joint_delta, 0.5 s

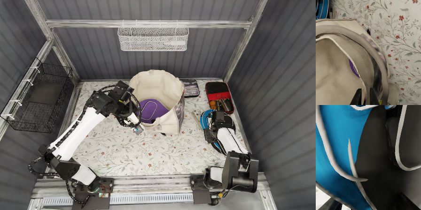R joints -10 72 38 -36 9 -13, 249 -370 57, 30 -21 -93, 1 -97 23, 69. L joints -39 88 103 -78 11 107, 243 66 287, 21 -42 -88, -47 75 -47, 9. Camera -161 -16 970, 57 -3 -82, -3 -100 1

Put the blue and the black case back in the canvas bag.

R598484469542580585484 L500500500500500500491
